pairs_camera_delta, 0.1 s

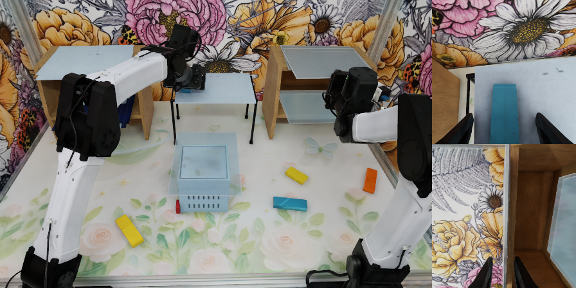R 336 -185 833, 14 -64 76, -2 76 65, 22. L -86 -192 922, 7 -2 100, 99 8 -7, 73. Camera 664, 2 -75 -66

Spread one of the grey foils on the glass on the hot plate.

R: position x=+0 y=+0 z=+0 grip=-22 | L: position x=+0 y=-6 z=-11 rotation rx=-0.1 ry=+0.0 rz=+0.0 grip=+8
